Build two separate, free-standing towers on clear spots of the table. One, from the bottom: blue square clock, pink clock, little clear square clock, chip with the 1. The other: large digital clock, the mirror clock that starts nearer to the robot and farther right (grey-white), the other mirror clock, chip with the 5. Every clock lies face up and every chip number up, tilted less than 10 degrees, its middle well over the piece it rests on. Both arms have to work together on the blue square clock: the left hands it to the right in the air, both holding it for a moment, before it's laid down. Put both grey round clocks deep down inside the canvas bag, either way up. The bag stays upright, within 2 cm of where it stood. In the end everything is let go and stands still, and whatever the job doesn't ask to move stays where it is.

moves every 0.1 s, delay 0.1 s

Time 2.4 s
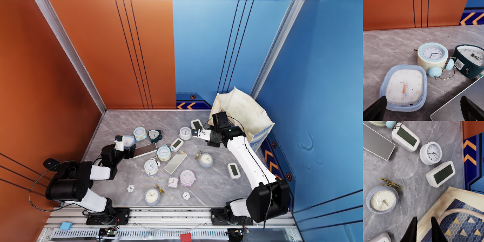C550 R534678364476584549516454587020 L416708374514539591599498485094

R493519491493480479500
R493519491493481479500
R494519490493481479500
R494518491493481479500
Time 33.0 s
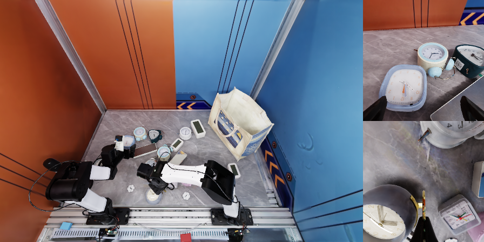C550 R471715311489599510569501572003 L416708374514539591599498485094

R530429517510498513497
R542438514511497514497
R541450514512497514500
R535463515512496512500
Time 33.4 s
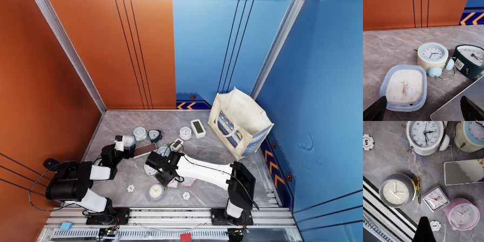C550 R480697316478596516569504573000 L416708374514539591599498485094

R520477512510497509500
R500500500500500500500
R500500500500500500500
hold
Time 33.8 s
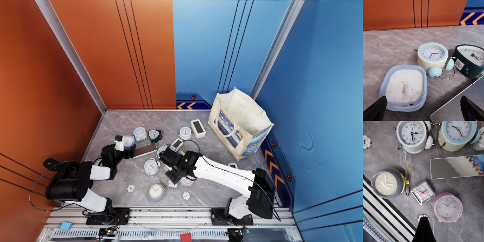C550 R488694318474594520567503574000 L416708374514539591599498485094

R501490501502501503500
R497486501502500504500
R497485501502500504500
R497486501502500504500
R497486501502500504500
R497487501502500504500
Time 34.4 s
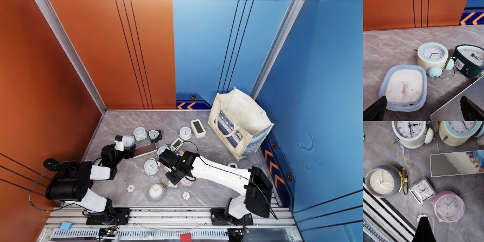C550 R489696317476595519568503574000 L416708374514539591599498485094

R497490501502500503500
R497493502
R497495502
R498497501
